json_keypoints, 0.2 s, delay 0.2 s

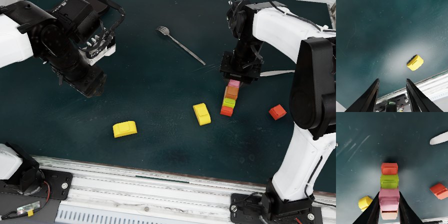R 336 -199 54, -2 -1 -100, -15 -99 1, 31. L 230 175 134, 16 -9 -98, -49 -87 0, 54. Camera -106 -56 700, 45 5 -89, 12 -99 1
{"right": {"points": [338.3, -197.6, 174.1, 340.3, -173.7, 53.8, 332.5, -224.1, 54.5]}, "left": {"points": [210.0, 185.7, 251.7, 211.3, 142.9, 133.6, 247.8, 207.3, 133.9]}}

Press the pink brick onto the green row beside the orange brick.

{"right": {"points": [337.3, -197.1, 195.1, 340.8, -163.2, 74.6, 329.9, -234.0, 75.7]}, "left": {"points": [210.1, 185.7, 251.8, 211.4, 143.3, 133.7, 247.7, 207.3, 134.0]}}
